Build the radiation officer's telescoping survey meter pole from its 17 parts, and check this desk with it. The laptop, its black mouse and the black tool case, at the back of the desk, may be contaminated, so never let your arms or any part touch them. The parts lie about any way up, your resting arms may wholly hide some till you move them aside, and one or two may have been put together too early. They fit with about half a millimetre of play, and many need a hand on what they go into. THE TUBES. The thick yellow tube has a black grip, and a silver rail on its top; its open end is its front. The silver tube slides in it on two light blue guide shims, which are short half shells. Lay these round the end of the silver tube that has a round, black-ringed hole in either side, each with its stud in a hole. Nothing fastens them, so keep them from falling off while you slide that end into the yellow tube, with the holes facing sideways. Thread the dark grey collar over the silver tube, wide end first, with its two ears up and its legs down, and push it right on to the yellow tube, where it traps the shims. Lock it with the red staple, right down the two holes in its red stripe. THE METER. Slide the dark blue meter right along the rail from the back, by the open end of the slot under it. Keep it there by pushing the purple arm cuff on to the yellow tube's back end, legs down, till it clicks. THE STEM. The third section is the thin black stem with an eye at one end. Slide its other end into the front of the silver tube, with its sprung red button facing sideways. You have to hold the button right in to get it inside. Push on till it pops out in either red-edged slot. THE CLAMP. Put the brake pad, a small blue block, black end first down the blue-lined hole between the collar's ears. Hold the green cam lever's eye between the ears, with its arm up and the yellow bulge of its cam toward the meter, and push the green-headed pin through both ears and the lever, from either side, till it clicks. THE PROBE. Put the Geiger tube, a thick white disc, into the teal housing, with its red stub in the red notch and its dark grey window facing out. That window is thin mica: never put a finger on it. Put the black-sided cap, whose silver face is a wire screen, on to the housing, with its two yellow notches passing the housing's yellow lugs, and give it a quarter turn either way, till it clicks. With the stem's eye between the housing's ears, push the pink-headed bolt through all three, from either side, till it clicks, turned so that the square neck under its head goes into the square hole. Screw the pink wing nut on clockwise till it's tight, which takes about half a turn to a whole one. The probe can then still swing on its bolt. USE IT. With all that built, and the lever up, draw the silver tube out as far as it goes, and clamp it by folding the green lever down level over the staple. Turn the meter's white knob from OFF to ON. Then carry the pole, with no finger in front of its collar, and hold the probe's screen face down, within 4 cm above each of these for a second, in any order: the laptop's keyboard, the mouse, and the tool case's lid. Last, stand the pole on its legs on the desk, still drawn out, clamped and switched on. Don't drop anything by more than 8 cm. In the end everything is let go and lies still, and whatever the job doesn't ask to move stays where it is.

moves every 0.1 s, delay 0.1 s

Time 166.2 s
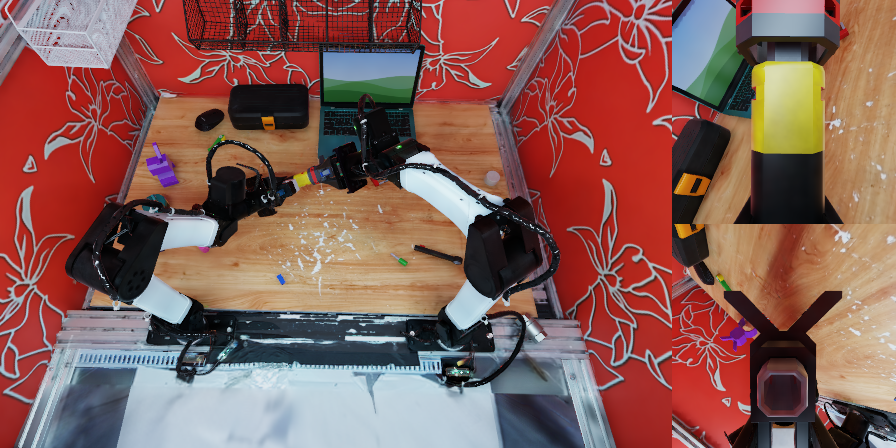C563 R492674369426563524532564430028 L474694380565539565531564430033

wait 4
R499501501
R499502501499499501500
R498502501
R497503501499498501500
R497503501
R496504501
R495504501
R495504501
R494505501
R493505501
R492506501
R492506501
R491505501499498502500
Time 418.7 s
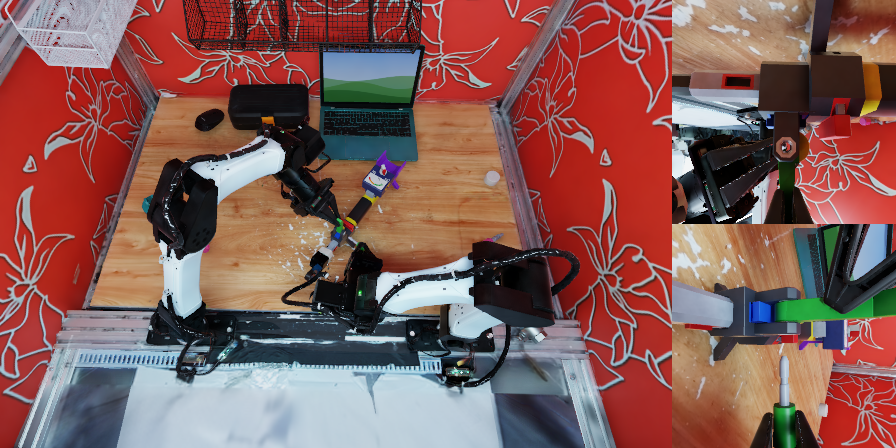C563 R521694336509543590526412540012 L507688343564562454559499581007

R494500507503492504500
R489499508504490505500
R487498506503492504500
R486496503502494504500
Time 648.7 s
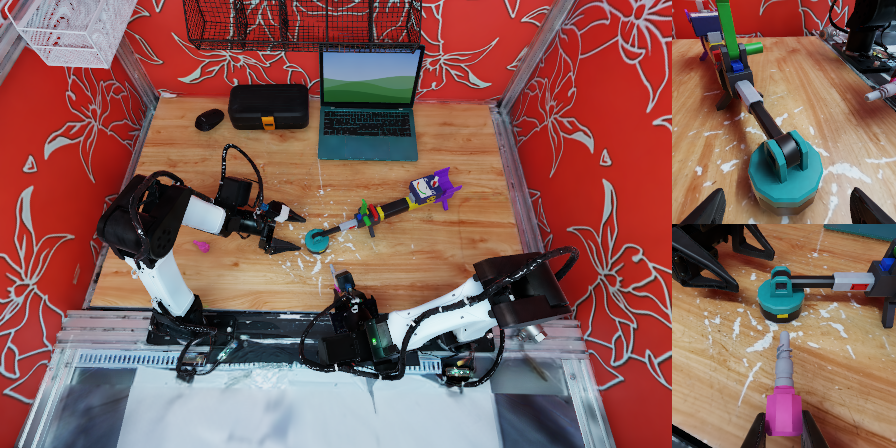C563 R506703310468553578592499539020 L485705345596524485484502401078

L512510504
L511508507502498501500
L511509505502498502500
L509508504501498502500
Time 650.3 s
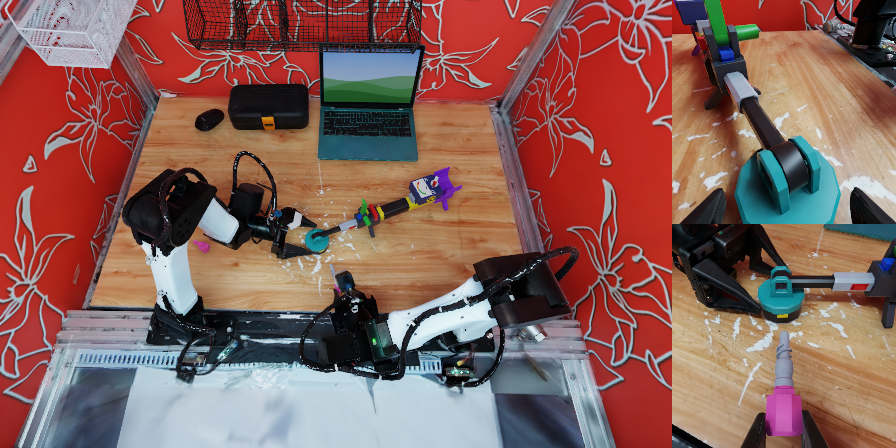C563 R506703310468553578592499539020 L491710345596525487485503401078

hold
hold
hold
L500500499500501500473
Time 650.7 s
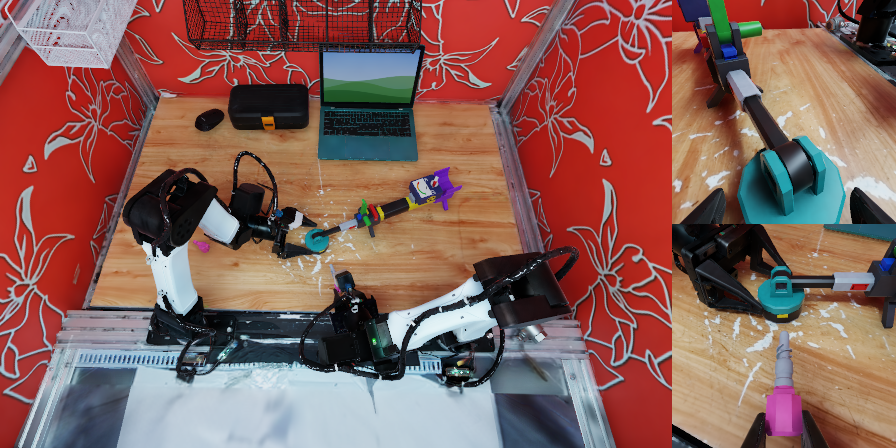C563 R506703310468553578592499539020 L492710346596525487486503401078

L500500499500501500473
L500500499500501500485
L500500499500501500490
L500500499500501500490
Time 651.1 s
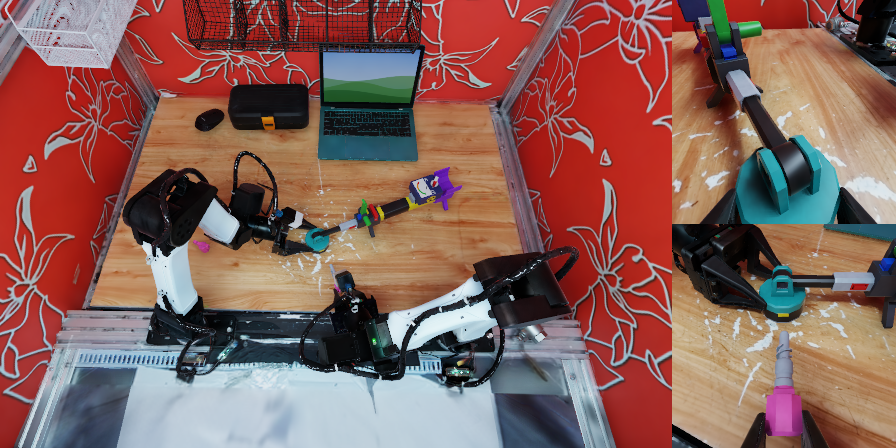C563 R506703310468553578592499539020 L492710345596525487486503401061

L500500499500501500490
L500500499
L499500500
L499500499
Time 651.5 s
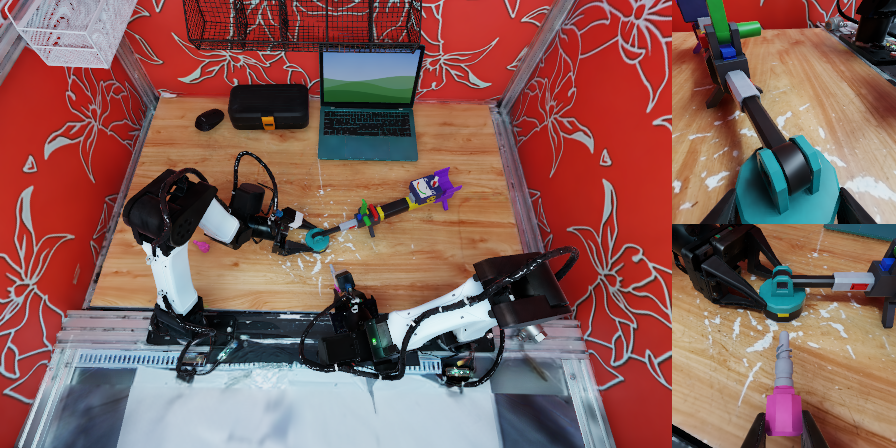C563 R506703310468553578592499539020 L492710345596525487486504401061

hold
hold
hold
R494505512
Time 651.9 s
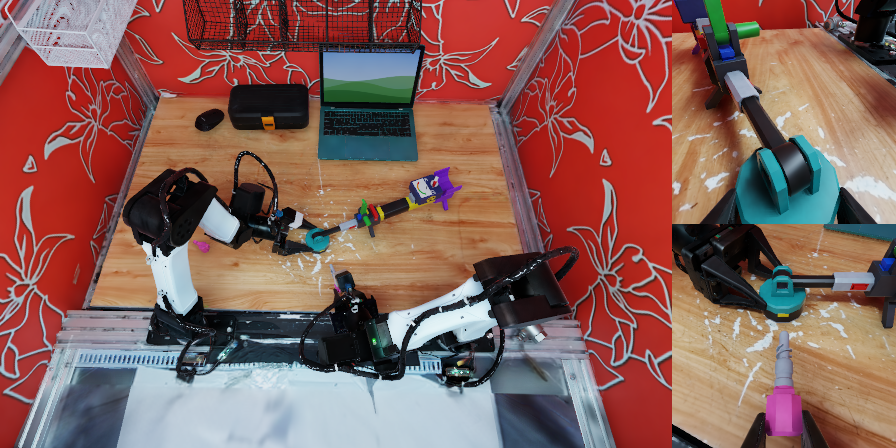C563 R506703310468553578592499539020 L492710345596525487485504401061

R489508522500500501500
R487511528
R488514526501498500500
R489512517501497500500
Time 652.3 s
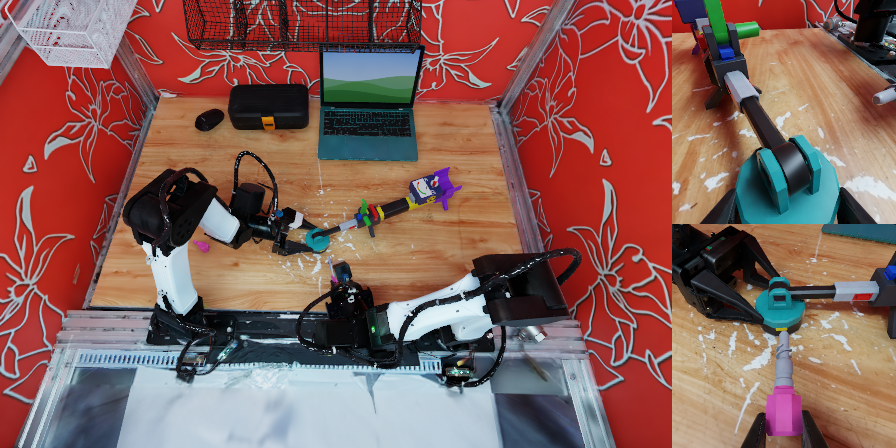C563 R504704317468552579593501537020 L492710345596525486485504401061

R489510513500496500500
R490507512500497500500
R493506512
R495508511
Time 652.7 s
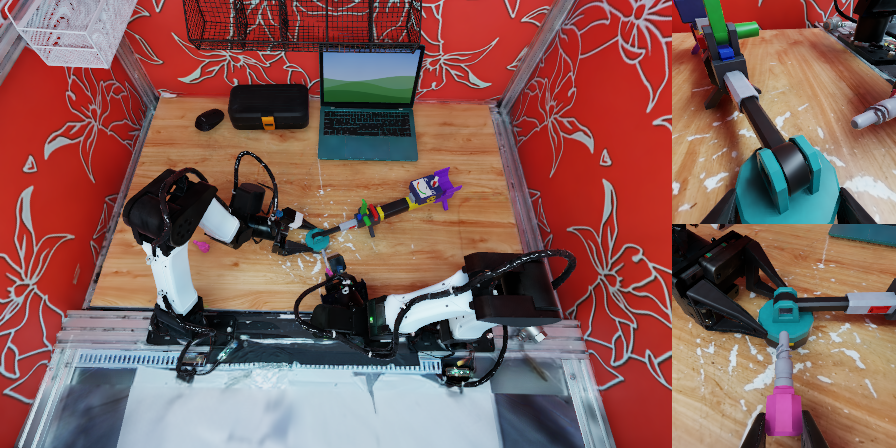C563 R501705321466551579592502538020 L492710345596525486485504401061

R497508510
R498509510
R498508510
R499509508
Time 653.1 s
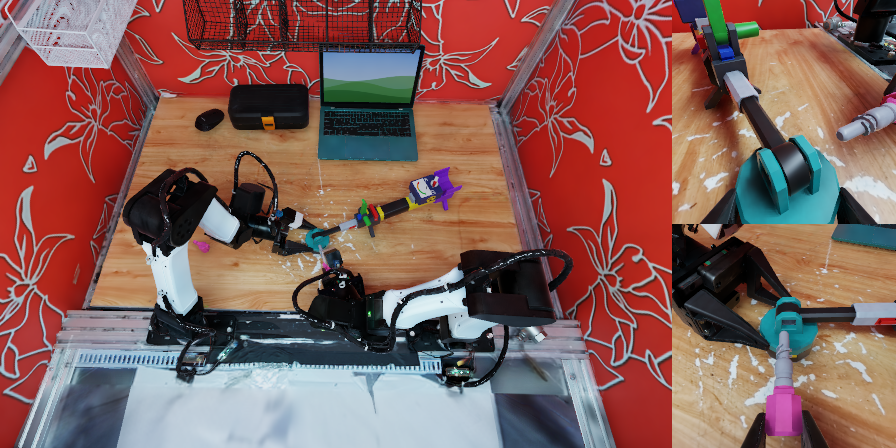C563 R499705324466551579592502539020 L492710345596525486485504401061

R500508505
R501508503
R502508502
R502508502
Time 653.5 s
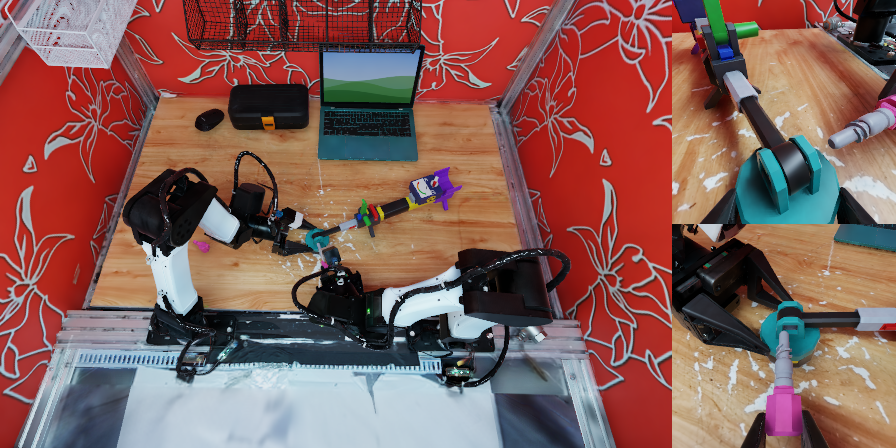C563 R498705325465551579592502539020 L492710345596525486485504401061

R503508503
R503507502
R502504501
hold
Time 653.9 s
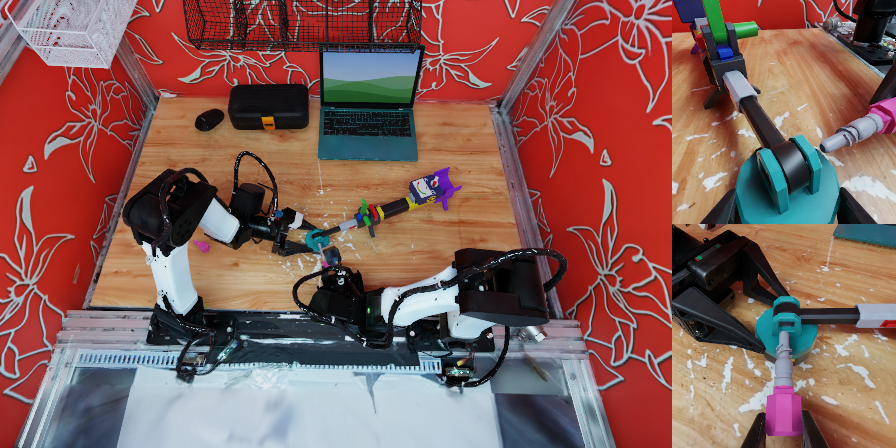C563 R499707326466552578592501539020 L492710345596525486485504401061

hold
hold
hold
hold
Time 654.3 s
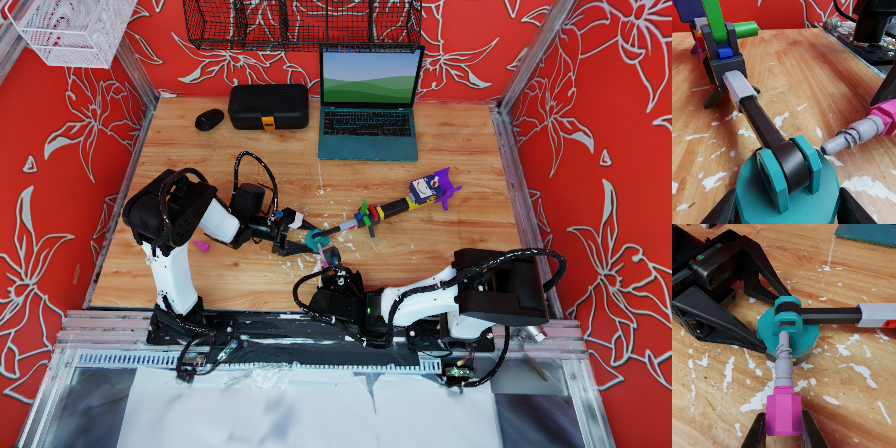C563 R499707326466552578592501540020 L492710345596525486485503401061

R502501502
R503502504499499500500
R502502506
R499500505
R496496503
R495496500
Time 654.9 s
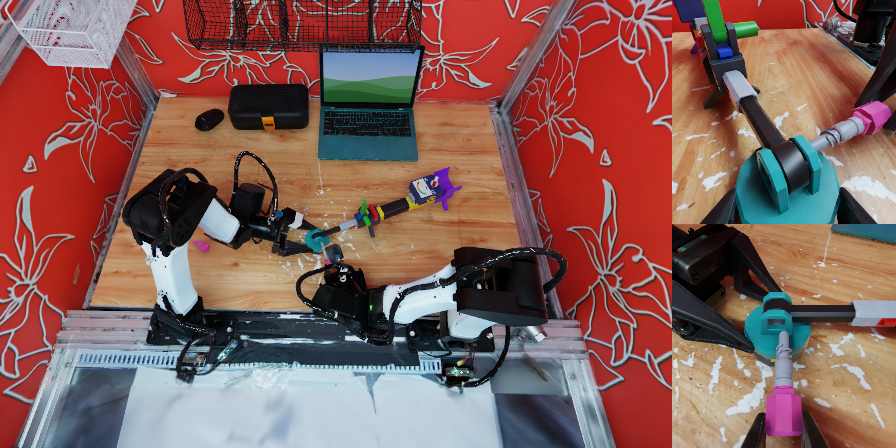C563 R500709328466553578592500540020 L492710345596525486485503401061

R496496500
R497496500
R497496500
R498497500
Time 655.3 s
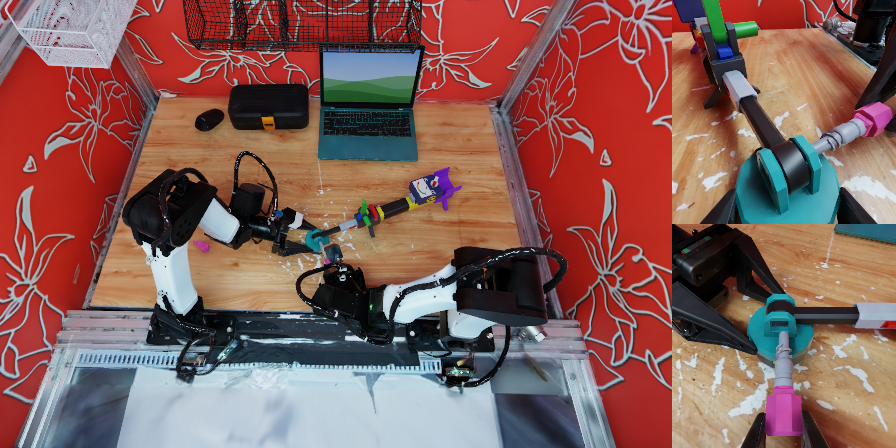C563 R500709328466553577591500540020 L492710345596525486485503401061

R498497500
R498497500
R499497500
R499497500
R499497500
R499498500
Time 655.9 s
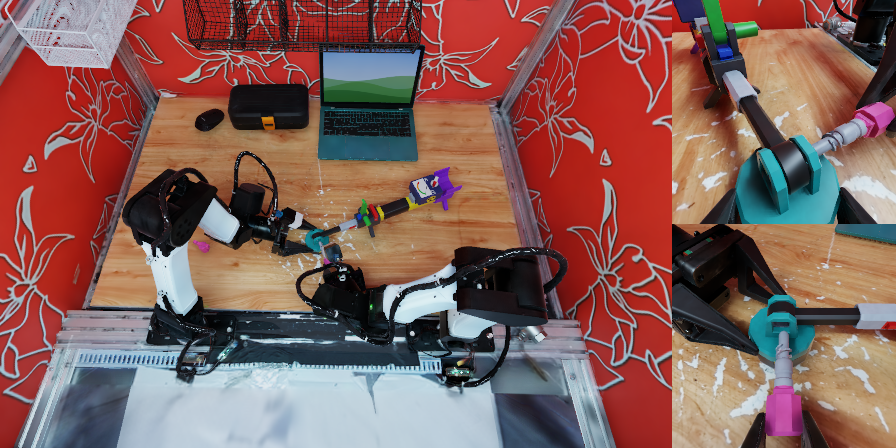C563 R500708328465553577591501541020 L492710345596525486485503401061

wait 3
R498499500501500501500
R498499500
hold
hold
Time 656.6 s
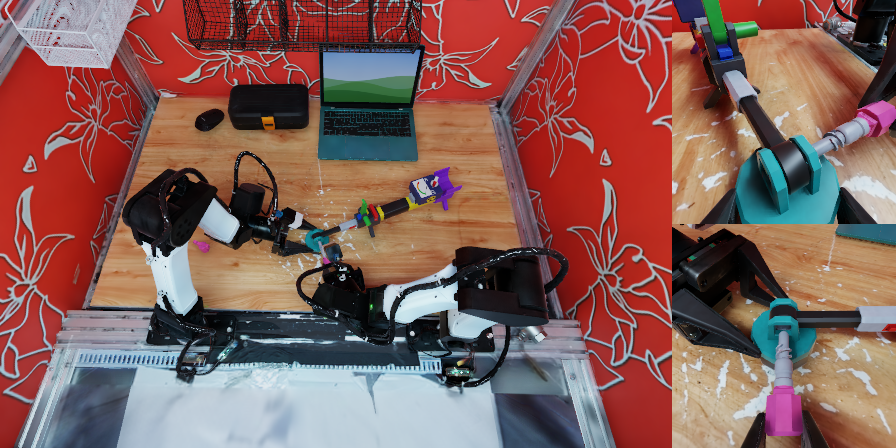C563 R499708328464553577591502541020 L492710345596525486485503401061

hold
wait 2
R501502501
R501502501
R501502501
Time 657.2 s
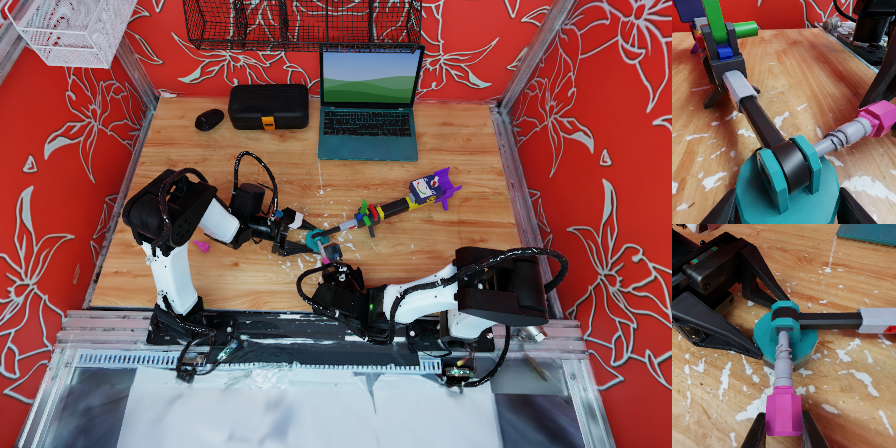C563 R499708328464552577591503541020 L492710345596525486485503401061

hold
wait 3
R500501501
R499501501501500501500
R499501502
